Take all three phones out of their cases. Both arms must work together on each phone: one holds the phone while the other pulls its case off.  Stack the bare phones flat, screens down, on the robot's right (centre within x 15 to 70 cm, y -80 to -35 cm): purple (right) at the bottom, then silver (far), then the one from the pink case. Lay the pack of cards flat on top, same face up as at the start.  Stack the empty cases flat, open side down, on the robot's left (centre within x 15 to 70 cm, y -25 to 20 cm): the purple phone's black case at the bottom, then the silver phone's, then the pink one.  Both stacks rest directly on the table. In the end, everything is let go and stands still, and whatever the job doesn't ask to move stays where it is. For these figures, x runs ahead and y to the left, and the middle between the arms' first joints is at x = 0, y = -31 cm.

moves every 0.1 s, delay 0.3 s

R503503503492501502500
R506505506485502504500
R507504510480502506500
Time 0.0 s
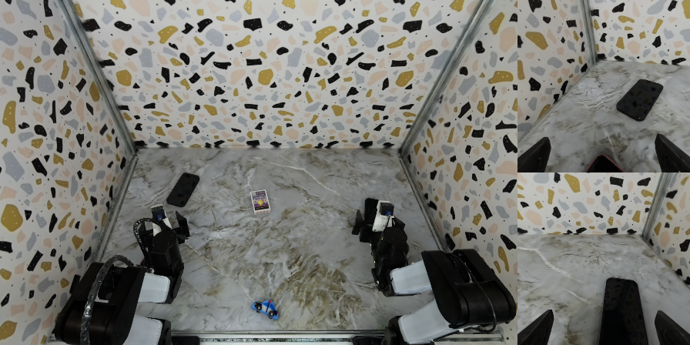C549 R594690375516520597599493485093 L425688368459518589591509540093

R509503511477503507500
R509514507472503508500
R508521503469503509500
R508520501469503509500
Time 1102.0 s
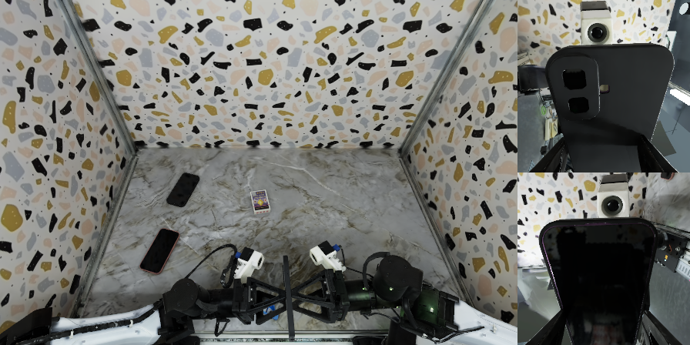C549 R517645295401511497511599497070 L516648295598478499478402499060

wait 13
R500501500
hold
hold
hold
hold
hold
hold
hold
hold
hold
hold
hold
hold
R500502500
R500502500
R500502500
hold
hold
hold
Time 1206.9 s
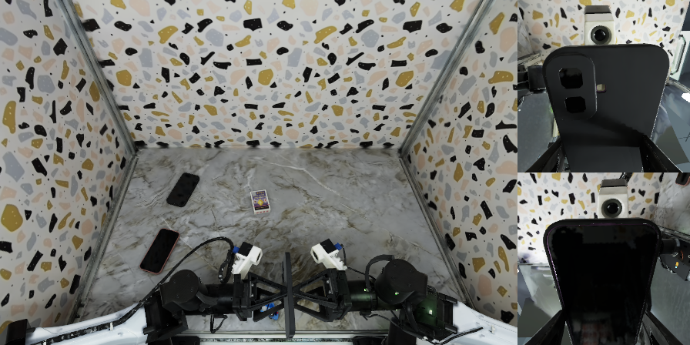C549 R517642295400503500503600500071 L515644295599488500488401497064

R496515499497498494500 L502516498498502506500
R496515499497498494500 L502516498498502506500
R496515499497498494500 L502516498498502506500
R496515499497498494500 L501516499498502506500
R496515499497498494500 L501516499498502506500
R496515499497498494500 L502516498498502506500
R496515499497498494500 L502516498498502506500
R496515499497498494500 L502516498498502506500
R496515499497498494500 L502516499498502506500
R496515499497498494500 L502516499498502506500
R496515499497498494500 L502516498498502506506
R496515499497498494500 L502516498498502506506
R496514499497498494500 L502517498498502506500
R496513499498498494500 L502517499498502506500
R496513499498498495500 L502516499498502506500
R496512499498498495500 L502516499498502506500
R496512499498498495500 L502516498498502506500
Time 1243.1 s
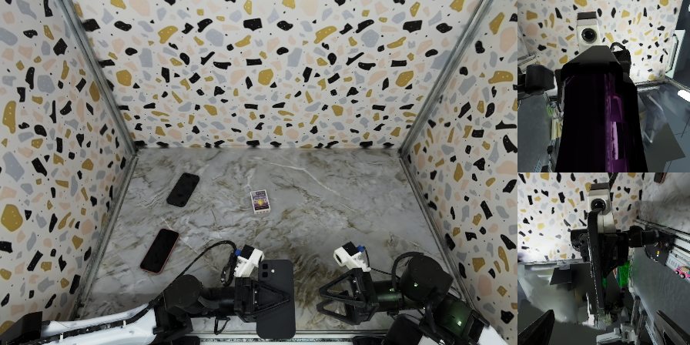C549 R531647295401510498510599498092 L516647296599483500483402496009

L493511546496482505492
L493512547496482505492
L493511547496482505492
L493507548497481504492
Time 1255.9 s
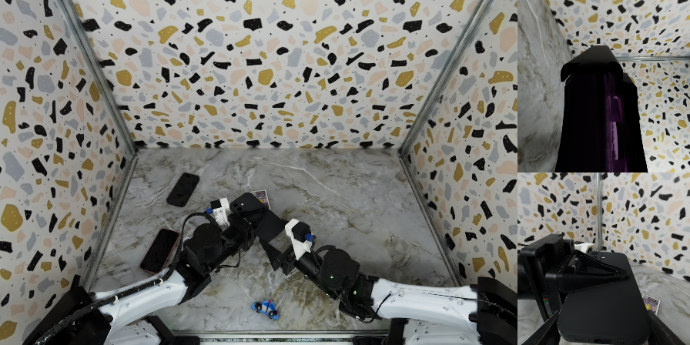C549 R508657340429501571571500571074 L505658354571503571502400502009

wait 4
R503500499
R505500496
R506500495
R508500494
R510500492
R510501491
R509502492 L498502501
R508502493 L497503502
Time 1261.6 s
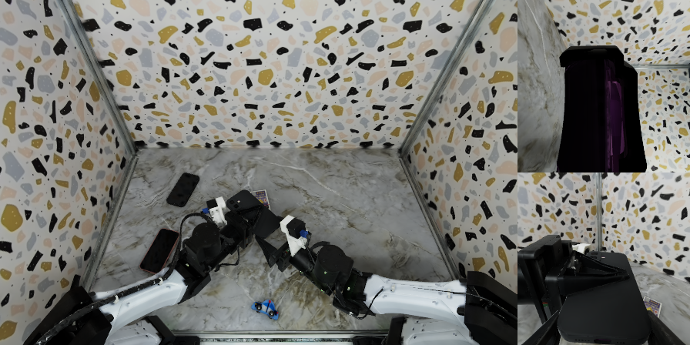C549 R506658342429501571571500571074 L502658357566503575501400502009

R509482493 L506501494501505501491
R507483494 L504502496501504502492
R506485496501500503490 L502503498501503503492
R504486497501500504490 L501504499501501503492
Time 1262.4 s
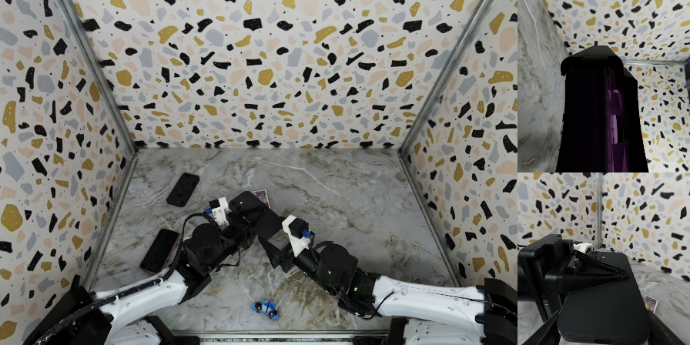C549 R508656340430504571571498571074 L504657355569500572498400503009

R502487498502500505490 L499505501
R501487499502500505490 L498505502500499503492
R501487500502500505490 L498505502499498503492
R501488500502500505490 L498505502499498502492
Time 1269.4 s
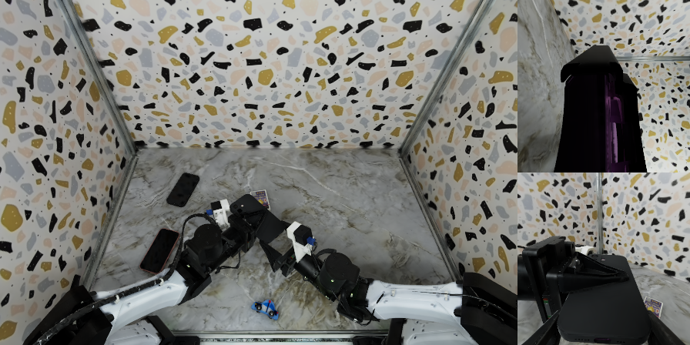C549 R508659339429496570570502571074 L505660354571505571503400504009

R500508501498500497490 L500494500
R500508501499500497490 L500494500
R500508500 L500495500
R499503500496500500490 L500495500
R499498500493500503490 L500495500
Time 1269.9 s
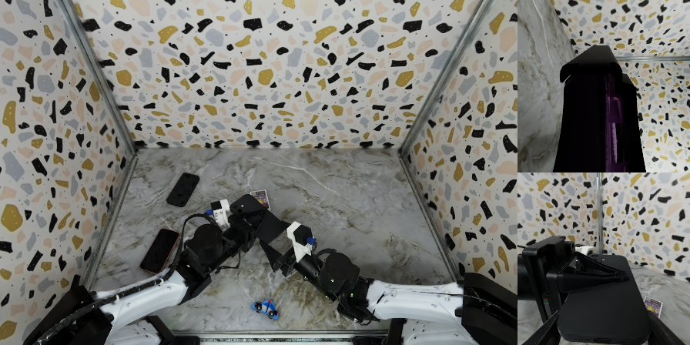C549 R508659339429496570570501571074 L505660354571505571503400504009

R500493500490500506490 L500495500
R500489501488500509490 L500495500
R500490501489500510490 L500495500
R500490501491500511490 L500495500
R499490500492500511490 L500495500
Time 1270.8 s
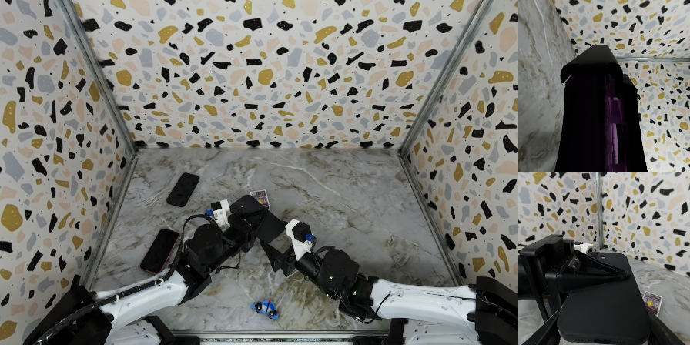C549 R508659339429502570570502571074 L505660354571505570502400505009

R499490500493500511490 L500494500
R499489500494500511490 L500494500
R499489500495500511490 L500493500
R499488500496500510490 L500492500503500498492
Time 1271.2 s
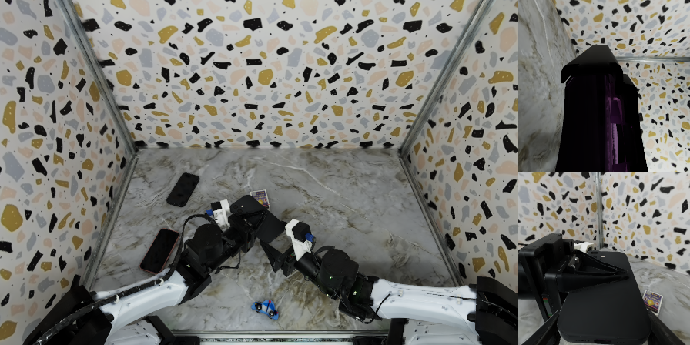C549 R508659339429503570570503571074 L505660354571505570503400505009

R499488500496500510490 L500492500503500497492
R499488500497500510490 L500492500503500497492
R500488500501500505490 L500491500503500497492
R500488500505500501490 L500491500503500497492
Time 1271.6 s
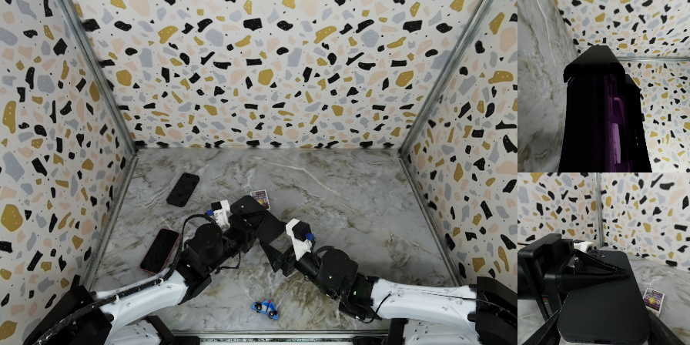C549 R508660340429504570570506571074 L505661354571507570504400505009

R500488500509500497490 L500491500503500497492
R499488500513500494490 L500491500503500497492
R500488501516500490490 L500491500503500497492
R500489501519500487490 L500492500502500497492
R500492500517500487490 L500495500
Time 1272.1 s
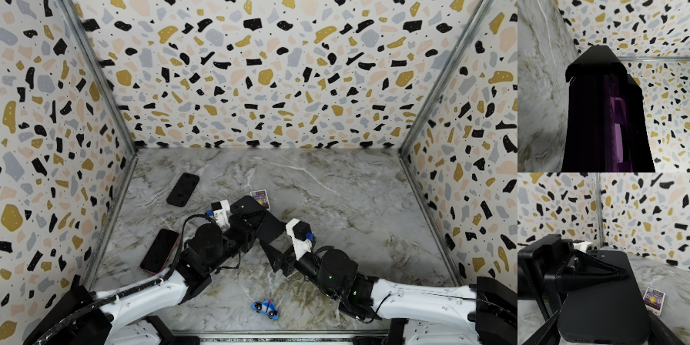C549 R508660340429504570570506571074 L505661354571506570504400505009

R500494499515500488490
R500497500513500489490 L501502500
R500498500512500490490 L501503500
R500498500512500490490 L500504500497501499492
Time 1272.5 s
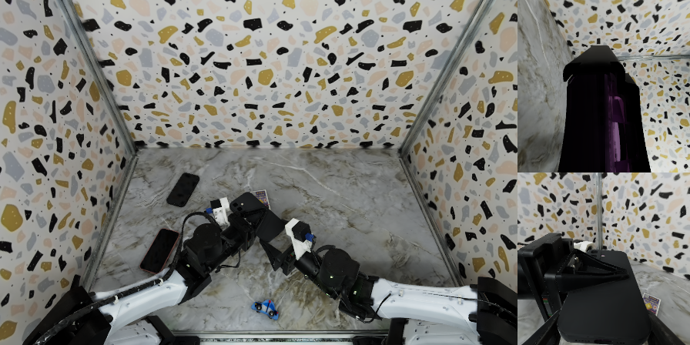C549 R508658340429501571571500571074 L505658354571502571503400500009

R500498500512500490490 L500504500497501499492
R500499500512500490490 L500504500497500499492
R500499500511500490490 L500505500497500499492
R500501500510500490490 L500506500496500500492
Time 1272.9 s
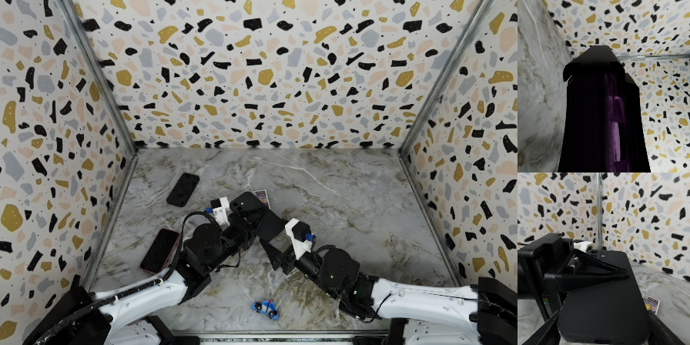C549 R508657340429501571571499571074 L505657354571502571503400500009

R500502500509500490490 L500508501496500500492
R500503500508500490490 L500509500496500501492
R500504500507500491490 L500509500496500501492
R500504500506500491490 L500510500496500502492
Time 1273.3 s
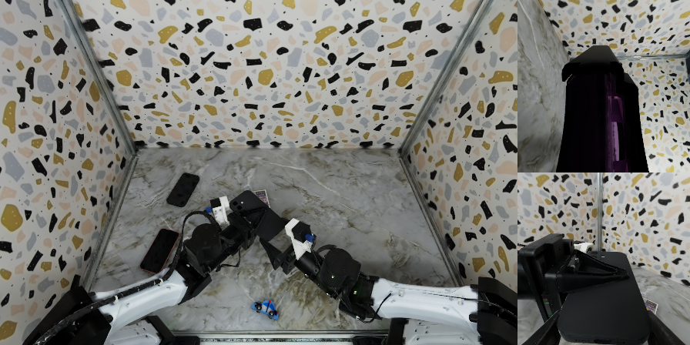C549 R508656340429499571571497571074 L505656354571500571501400499009

R500505500506500492490 L500510500497500502492
R500505500505500492490 L500510500497500503492
R500505500505500493490 L500510500497500503492
R500505500504500494490 L500510500497500503492
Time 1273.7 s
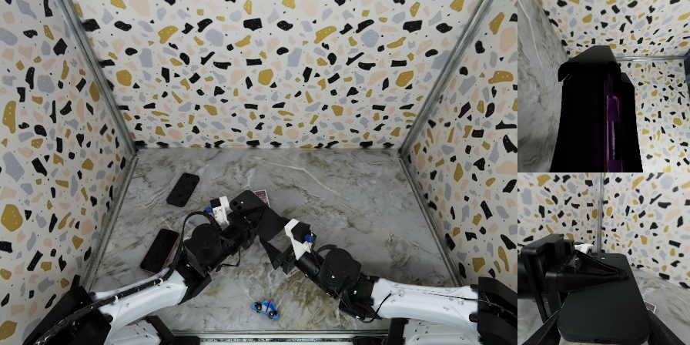C549 R508656340429498571571494571074 L505656354571499571499400499009

R500505500503500494490 L500510500497500503491
R500506500503500494490 L500511500497500503491
R500506500503500494490 L500511500497500503491
R500506500502500495490 L500511500497500503491
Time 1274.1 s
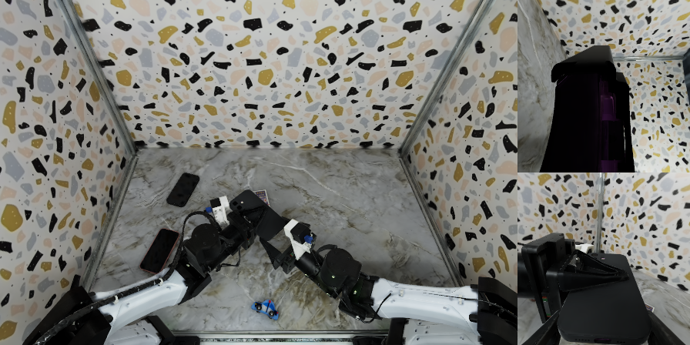C549 R508655340429498571570492570074 L505655354571498571499400499009

R500506500502500495490 L500512500497500503491
R500507500501500495490 L500512500497500503491
R500506500501500495490 L500512500497500504491
R500506500499500498490 L500512500497500503491
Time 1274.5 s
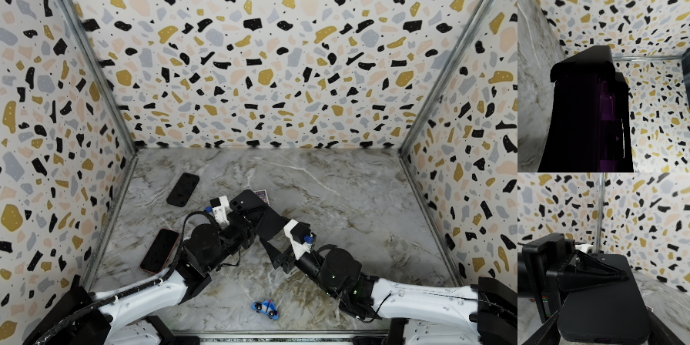C549 R508655340429497571570491570074 L505655354571498571498400499009

R500505500496500501490 L500512500497500503491
R500505500493500504490 L500511500497500503491
R500505500491500507490 L500511500497500503491
R500503500492500506490 L500508500499500503491
R500502500494500506490 L500505500
R500500500495500505490 L500502500502500503491
R501499500495500505490 L500502500502500502491
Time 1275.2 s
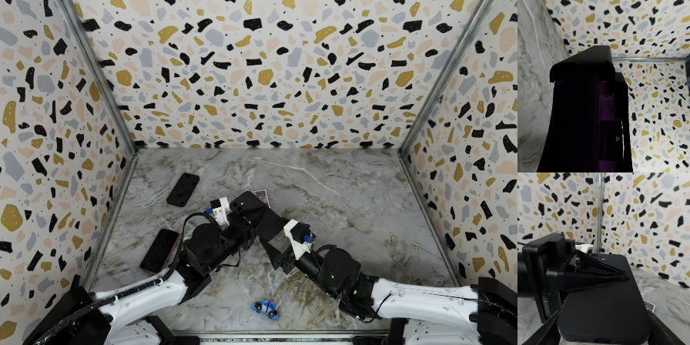C549 R508657340429500571570494571074 L505657354571501571499400502009

R501499500496500505490
R500499500496500505514
R500499499496500505511
R500494500496500508507
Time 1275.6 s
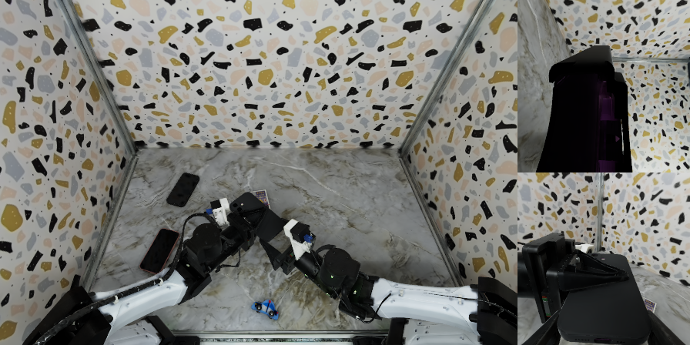C549 R508657340429500571571495571074 L505658354571502571499400504009

R499472500497500519500 L500489499505500498491
R498461501498501523500 L500487499505500497492
R498461501498501523500 L500487499505500496492
R498461501499501523500 L500487499504500496491
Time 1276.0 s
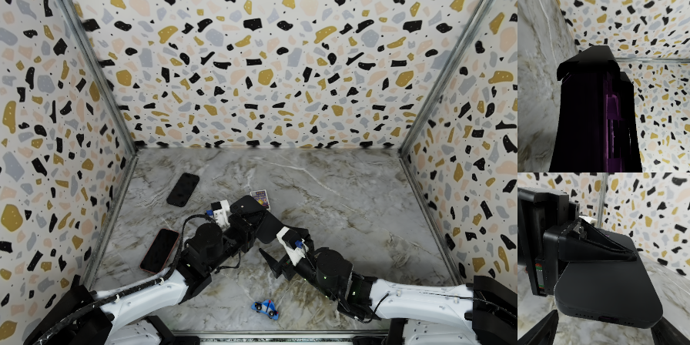C549 R509667339430514570568484571084 L505661355570507571504400506009

R498463501499501521500 L500488499504500496492
R498467501500500518500 L500492499503500498492
R499474501500500514500 L500495499
R498480501501500510500 L500498499
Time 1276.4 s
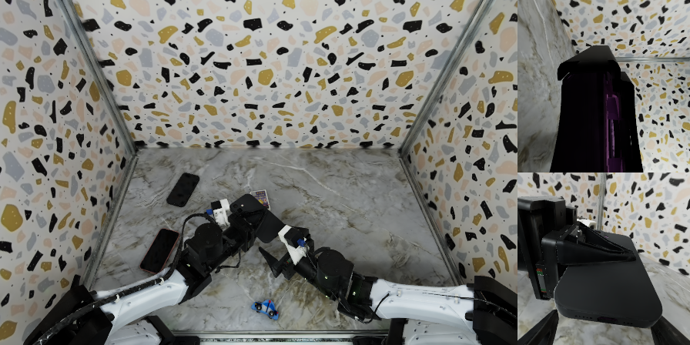C549 R509665339430511570570490571084 L505660355570505571503400504009

R498488500501500506500
R499494500
hold
R500503501
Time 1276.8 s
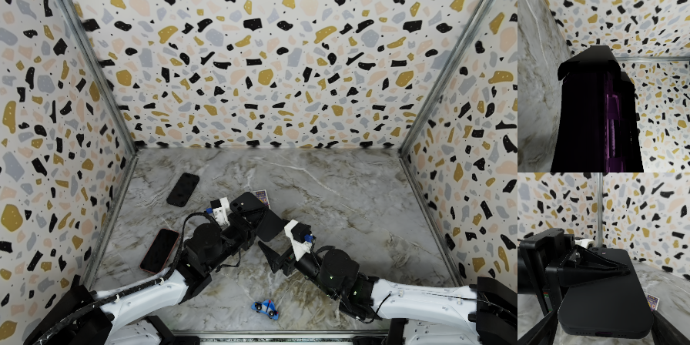C549 R508658340429501570570499571084 L505658355571502571501400502009

R500503501
R500503500
R500503500
R500503500
R500503501
R500503500
R500503500
R499503500
R500505500
R500507500
R500507500
R500507500
R500506500
R500506500
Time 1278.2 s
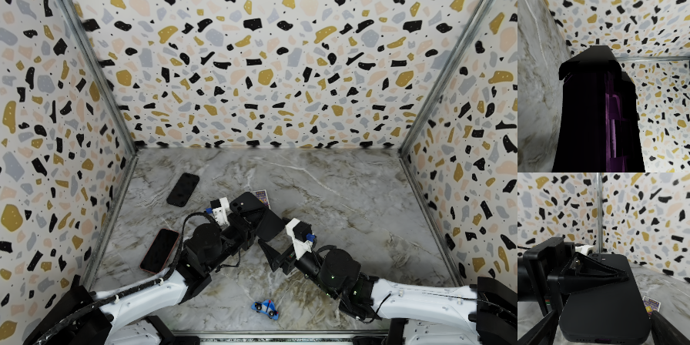C549 R508657340429499570570500571084 L505658355571502571501400501009

R501505500
R501504500
R501504499
R501504499
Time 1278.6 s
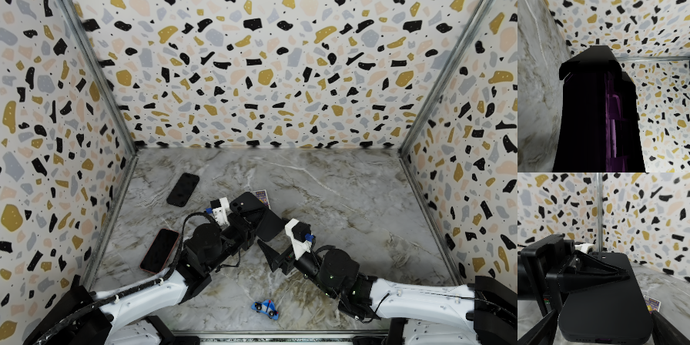C549 R508657340429500570570500571084 L505658355571502571501400501009

R501505499
R501504500
R501502500
hold
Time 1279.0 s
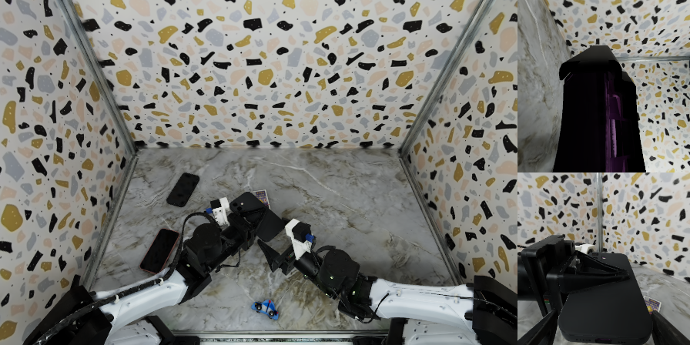C549 R508658340429499570570500571084 L505658355571502571501400501009

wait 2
R501500499
R502500498
R503499498
R503498497
R503497497
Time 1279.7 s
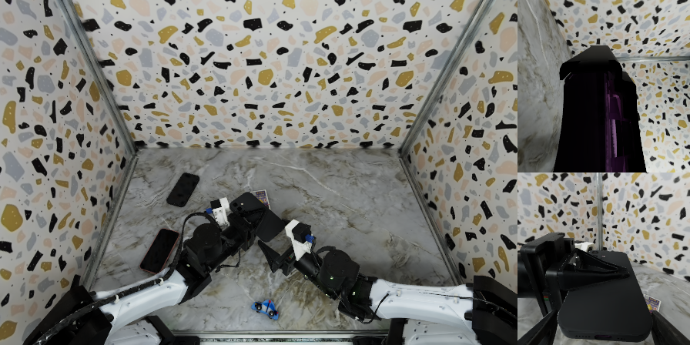C549 R508658340429500570570500571084 L505658355571502571502400502009

R502497497
R501497498
R501498498
R501498498
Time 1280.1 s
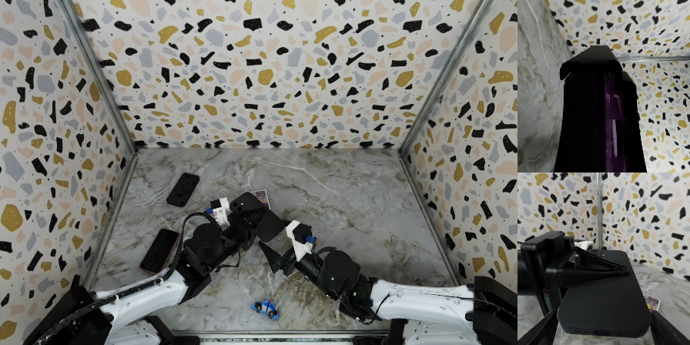C549 R509659339429500570570500571084 L505658355571502571502400502009

R501498498
R501498499
hold
hold
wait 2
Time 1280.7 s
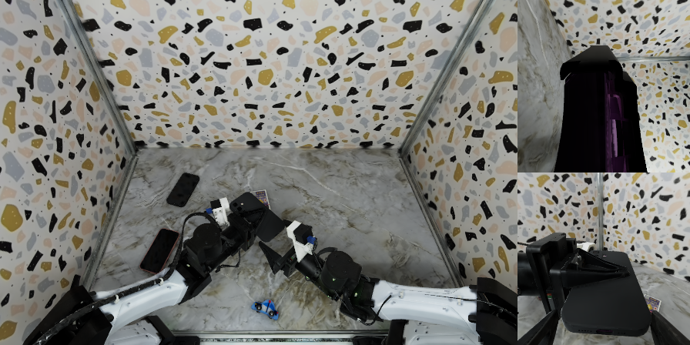C549 R509658339429500570570500571084 L505658355571502571502400502009

hold
hold
hold
R500498500500500500495
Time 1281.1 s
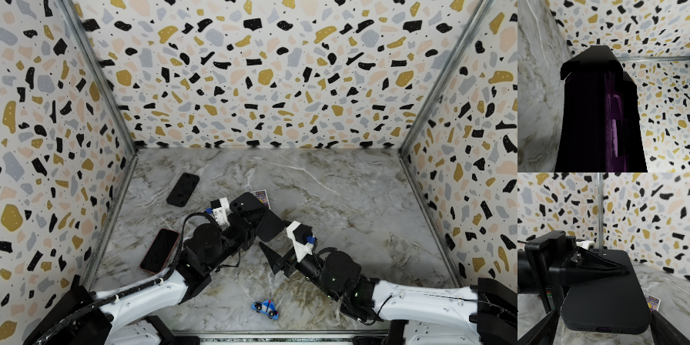C549 R509658339429501570570500571084 L505658355571502571502400502009

R500498500500500500495
R500498500500500500495
R500498500500500500495
R500499500500500500495
R500498500500500501495
R499498500500500501495
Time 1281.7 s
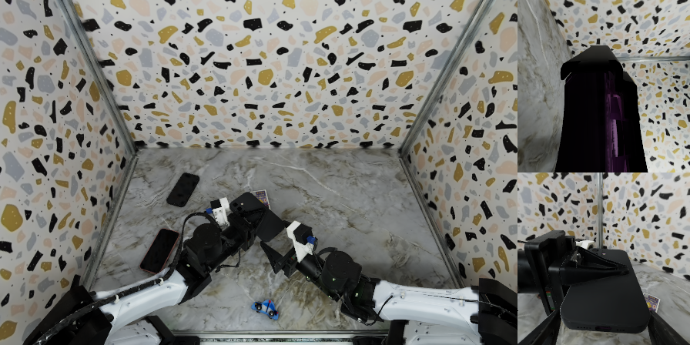C549 R509659339429501570570500571079 L505658355571502571502400502009

R499498500500500501495
R499498500500500501495
R499498500500500501495
R499498500500500501509
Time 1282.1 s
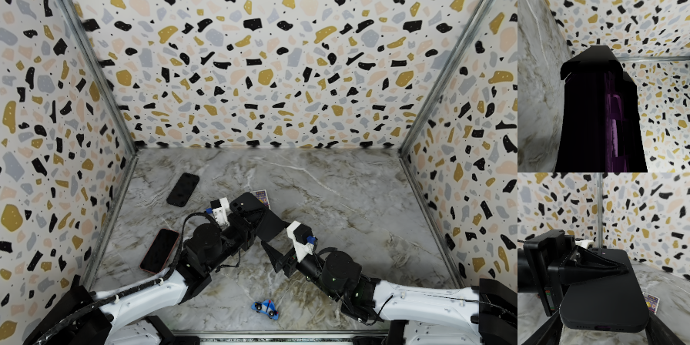C549 R509659339429501570570500571074 L505658355571502571502400502009

R499498500
R499498500
R499498500
R499498500
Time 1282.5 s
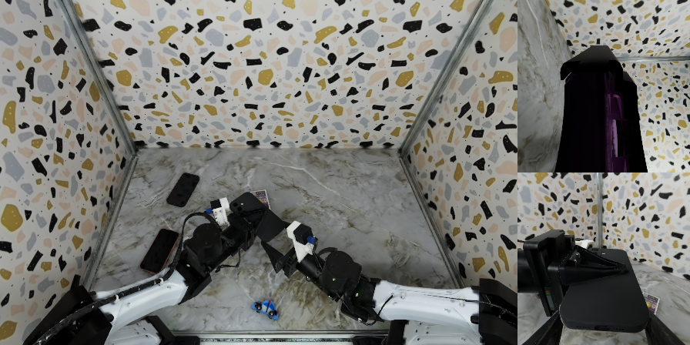C549 R509659339429501570570500571074 L505658355571502571502400502009

R499498500
R499498500
R499498500
hold
R499498500
hold
R499498500
hold
R499498500500499500490
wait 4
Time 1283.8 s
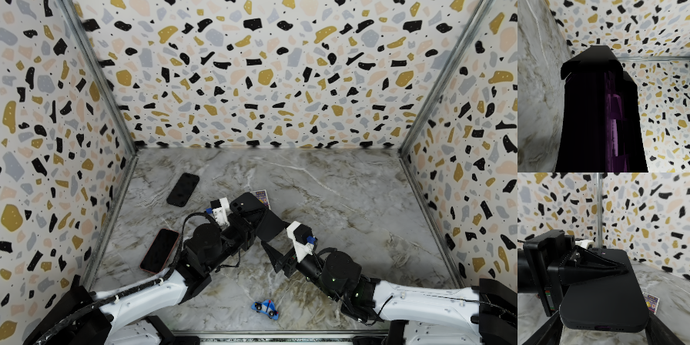C549 R509659339429501571571500571074 L505658354571502571502400502009

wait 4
R502499498
R504499495
R505499494
R508499493
R509500492
R510501492
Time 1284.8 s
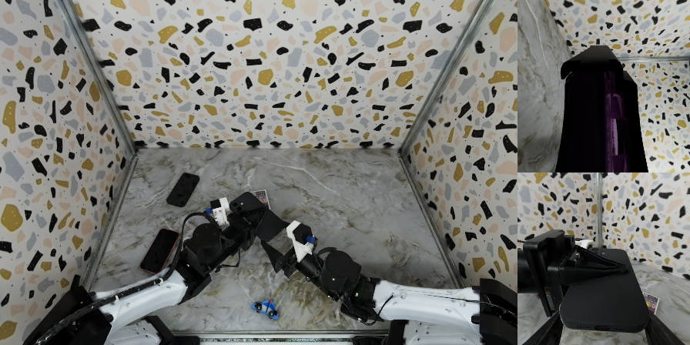C549 R509658339429502571571500571073 L505658354570502571501400502009

R509501493 L498501502
R508501494 L498502502
R507502494 L498502502
R507502495 L497502503
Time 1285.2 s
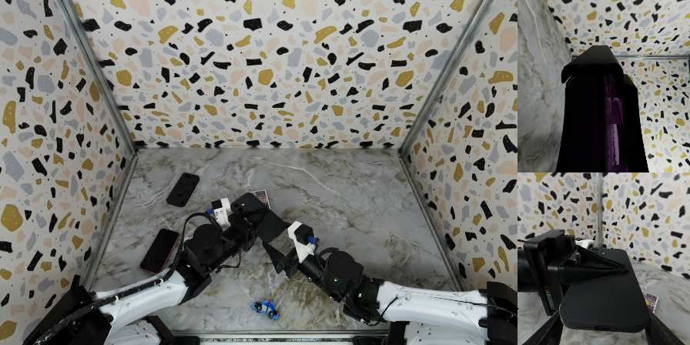C549 R510658338429503571571499571073 L506657354572502570500400502009

R507502495 L497502503
R507502495 L497502503
R506502495 L497502503
R505502496 L496502504
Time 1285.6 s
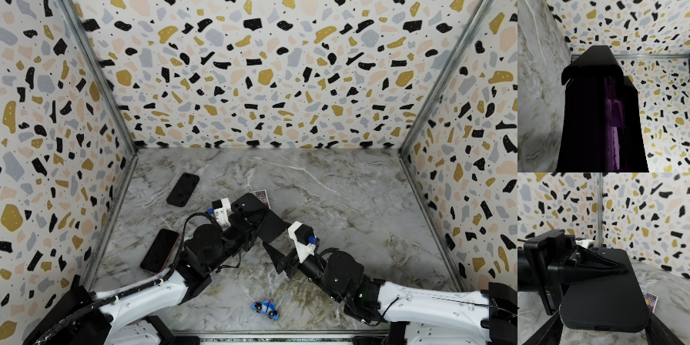C549 R510658338429503570570499571073 L506657353572501569500400502009

R505502496 L496502504
R505502496 L496502504
R505501497 L496502504
R504501497 L495502505499497500492
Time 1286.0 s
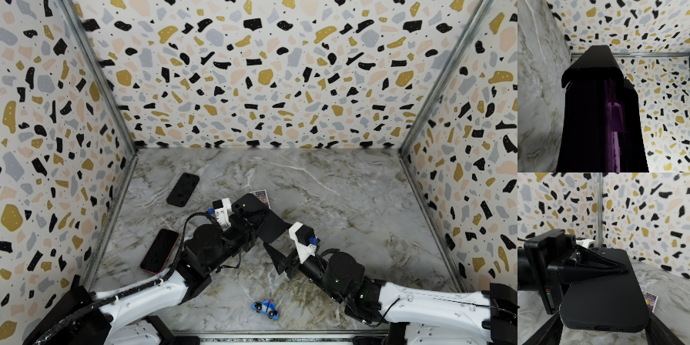C549 R511658337429503570570499571073 L506657353573501568501400502009

R504501497 L495502505499497500492
R504501497 L495502505499497500492
R504501497 L495502505499497500492
R504501497 L495502505499497500492
R504501497 L495502505499497500492
R504501497 L495502505499497500492
R504501497 L495502505499497500492
R504501497 L495502505499497500492
R504501497 L495502505499497500492
R501501501 L495502505499497500492
R497501504 L495502505499497500492
R494501507 L495502505499497500492
R491501508 L495502505499497500492
R490500508 L496501504499497500492
R490499509 L498501502499497499492
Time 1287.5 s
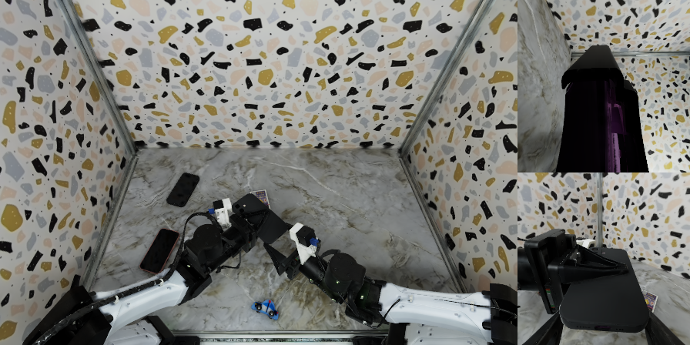C549 R511658337429502571571499571073 L506657353573502568501400501009

R489498510
R488498510
R489498509 L502499498
R491498507 L504499496
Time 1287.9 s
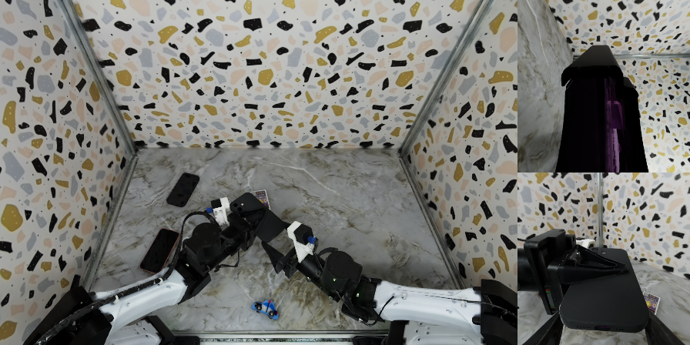C549 R509659339429502570570500571073 L505658354572502570502400502009

R493497505 L505498496500503499491
R494497504 L506499495500504499491
R494497504 L506499495500504499491
R494498504 L506499495500504499491
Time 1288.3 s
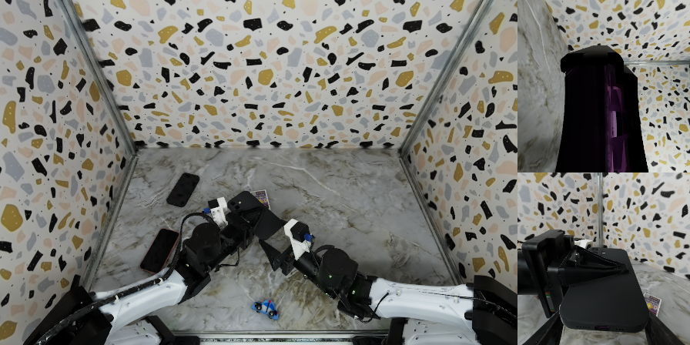C549 R508659340429502570570500571073 L503658356568503573502400502009

R495498504 L506499495500504499491
R496498503 L507499494500505499492
R497498502 L507499494500505499492
R497497502 L508498493500505499492
